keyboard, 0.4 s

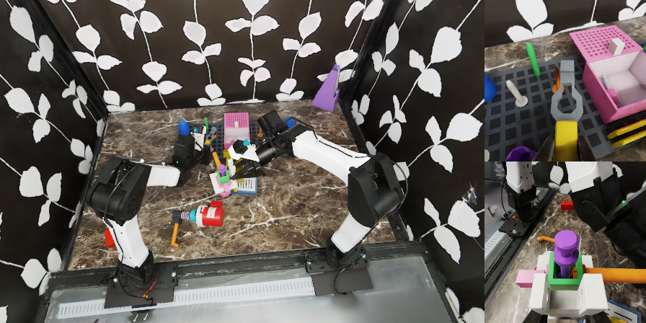R -36 671 401, -85 43 -30, -33 1 94, 31. L -153 798 599, 28 47 84, 95 -3 -30, 18. Camera 880, -1 84 55, 100 1 0

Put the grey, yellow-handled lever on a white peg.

R> x31 L> a1 f2 s5 k1 e1 x18
